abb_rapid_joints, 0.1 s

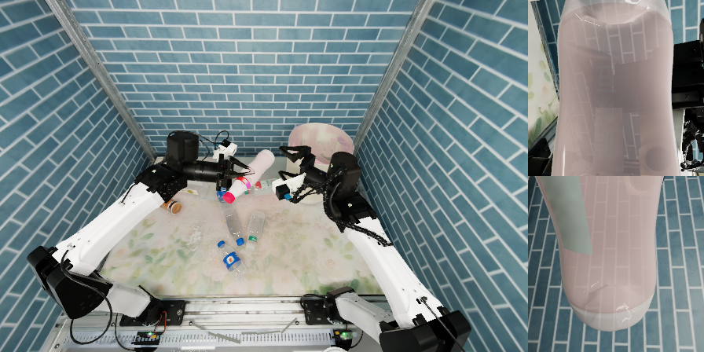R joints 14 67 65 -4 -34 -91, 347 -124 379, 66 74 -10, 11 4 99, 94. L joints -30 90 90 -23 55 -63, 295 -22 375, 5 -97 -22, -13 -22 97, 45. Camera -55 -60 797, 64 -1 -77, -1 -100 1
T_ROB_R: MoveAbsJ [13.6,67.3,64.9,-4.1,-33.9,-91.2], vmax, fine, tool0;
T_ROB_R: g_MoveTo 94.1;
T_ROB_L: MoveAbsJ [-30.0,89.7,90.4,-23.3,55.0,-63.1], vmax, fine, tool0;
T_ROB_L: g_MoveTo 45.0;

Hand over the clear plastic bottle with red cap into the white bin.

T_ROB_R: MoveAbsJ [18.7,67.6,59.9,6.0,-34.1,-90.6], vmax, fine, tool0;
T_ROB_R: g_MoveTo 95.0;
T_ROB_L: g_MoveTo 26.7;
